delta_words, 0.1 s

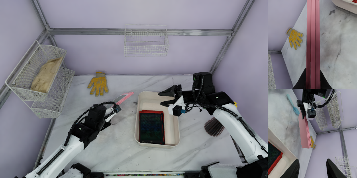R 136 565 407, -92 35 18, -25 -87 42, 46. L -151 714 416, 7 64 77, 56 61 -56, 16. Camera 895, 1 77 63, 100 -1 0

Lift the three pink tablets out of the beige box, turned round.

R right 0 open 1 L left 6 up 18 away 7 tipaway 1 ccw 17 tipleft 2 close 16
